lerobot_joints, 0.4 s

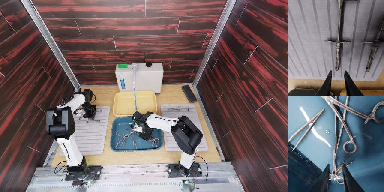R joints 47 102 65 -53 0 -15, 208 -80 42, 0 0 -100, 88 -48 0, 28. L joints 1 113 84 -63 -1 -87, 359 319 61, -5 2 -100, 100 -2 -5, 26. Camera -125 -57 894, 63 -1 -77, -3 -100 0
{"right_j1.pos": 46.6, "right_j2.pos": 102.1, "right_j3.pos": 64.8, "right_j4.pos": -52.6, "right_j5.pos": 0.0, "right_j6.pos": -14.7, "right_grip.pos": 29, "left_j1.pos": 1.1, "left_j2.pos": 113.3, "left_j3.pos": 84.4, "left_j4.pos": -63.5, "left_j5.pos": -0.7, "left_j6.pos": -87.3, "left_grip.pos": 28}

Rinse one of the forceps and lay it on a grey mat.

{"right_j1.pos": 46.6, "right_j2.pos": 103.6, "right_j3.pos": 62.1, "right_j4.pos": -48.7, "right_j5.pos": -0.3, "right_j6.pos": -13.7, "right_grip.pos": 30, "left_j1.pos": 1.1, "left_j2.pos": 109.1, "left_j3.pos": 93.5, "left_j4.pos": -74.6, "left_j5.pos": -0.9, "left_j6.pos": -87.2, "left_grip.pos": 29}
